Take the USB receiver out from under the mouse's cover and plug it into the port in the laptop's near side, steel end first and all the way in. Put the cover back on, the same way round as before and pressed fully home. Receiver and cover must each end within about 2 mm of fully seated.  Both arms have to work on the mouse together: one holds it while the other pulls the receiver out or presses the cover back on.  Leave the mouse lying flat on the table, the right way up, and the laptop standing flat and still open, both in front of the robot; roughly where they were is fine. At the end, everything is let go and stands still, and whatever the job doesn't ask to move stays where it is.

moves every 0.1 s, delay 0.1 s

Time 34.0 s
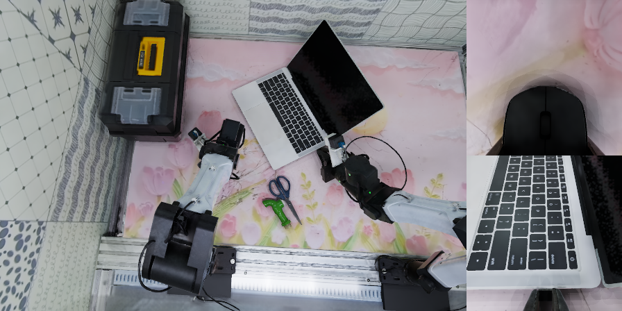C576 R571708308465560572590500543013 L487708299479596518572503569057

R499499501
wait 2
R498499501
R498499501
R498499501
R499499501
R499500501501500500518 L501501499499500500524
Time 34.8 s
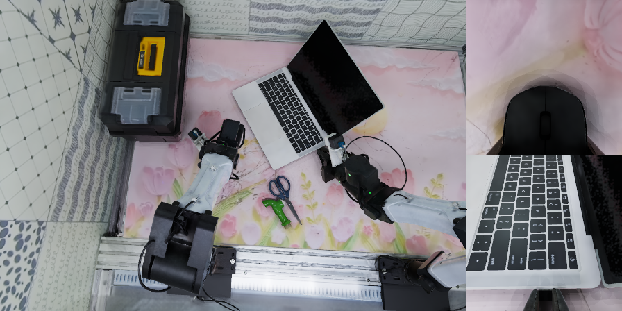C576 R571708309465560572590500543013 L487708299479596518572503569057

R499499501501500500518 L501501499499500500524
R499500501501500500514 L501500500500500500516
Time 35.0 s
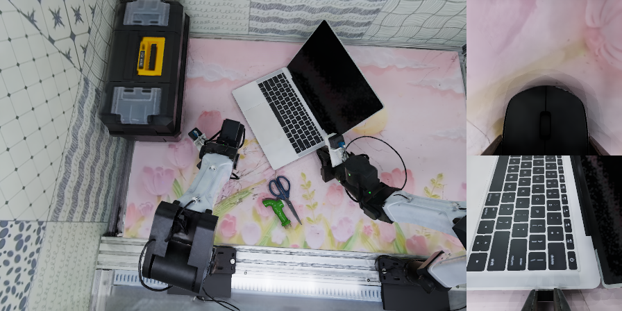C576 R571707309466559573590500543022 L487709298479596517572504569071

R500500500 L500500500500500500500
R500500500500500500500
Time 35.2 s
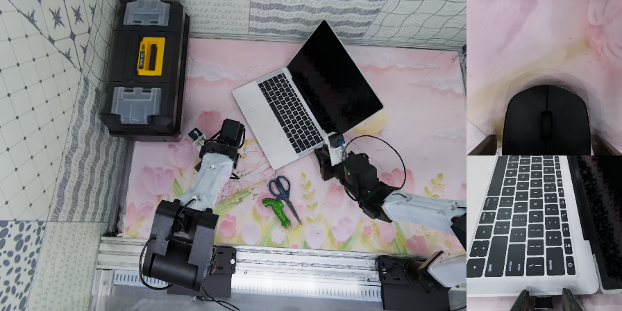C576 R571707310466559573591500542030 L487709298479596516572504569079

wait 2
R503496493 L502491498
R506493487 L504483497
R510483480 L507471496
R512473475 L508459496
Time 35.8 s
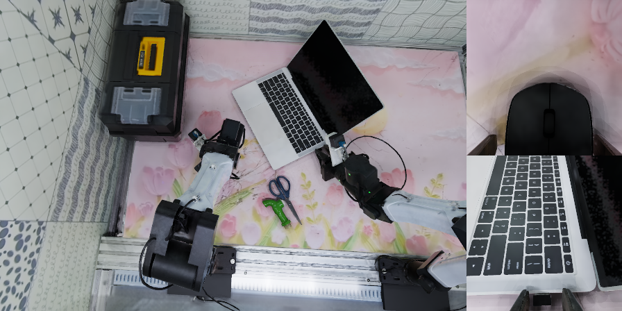C576 R572707309467559574591499541030 L487708297479597514572506569079

R510469475 L511444494503500500500
R509475475 L512434490503500500500
